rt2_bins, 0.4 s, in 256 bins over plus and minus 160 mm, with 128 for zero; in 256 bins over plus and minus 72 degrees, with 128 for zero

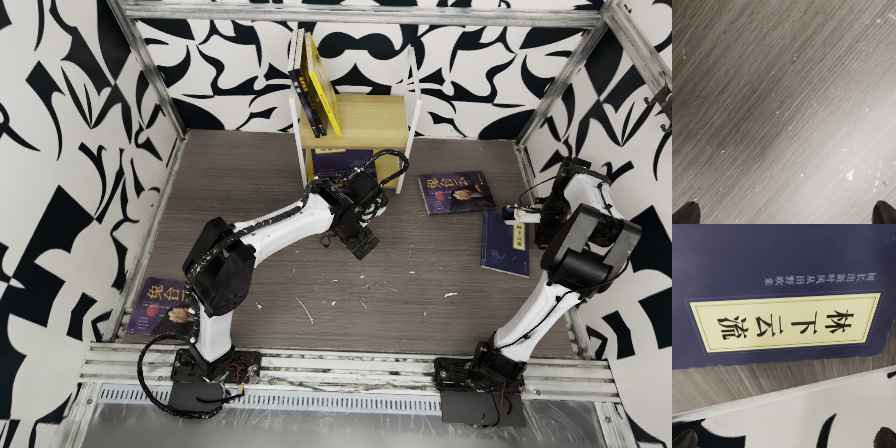R 366 -526 60, 3 -22 -97, 97 -23 8, 89. L 304 -9 105, 21 -23 -95, -75 -66 -1, 90. Camera -125 38 904, 50 0 -86, 3 -100 2

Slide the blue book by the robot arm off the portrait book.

0 127 128 127 128 129 127 1 129 126 129 128 128 128 0
